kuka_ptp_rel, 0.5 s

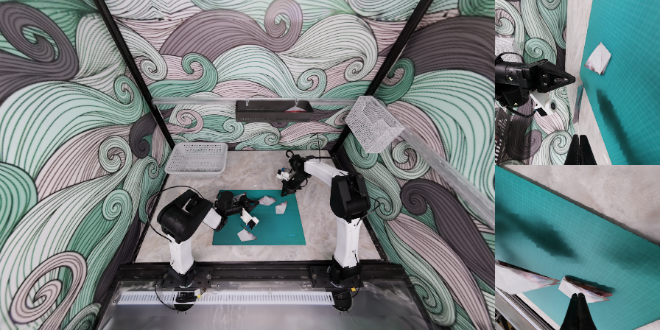R joints 14 124 94 -65 -27 -9, 359 -135 58, -18 43 -89, 32 -82 -47, 0. L joints -30 111 30 62 36 100, 303 11 78, 36 -90 -26, -11 23 -97, 1. Camera -58 59 800, 65 0 -76, 0 -100 0

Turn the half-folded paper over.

R: PTP_REL {A1 2.83, A2 -0.97, A3 -6.38, A4 7.06, A5 -0.36, A6 3.96}
L: PTP_REL {A1 0.00, A2 1.08, A3 -0.03, A4 1.07, A5 0.00, A6 0.01}
L: GRIP(0.0)
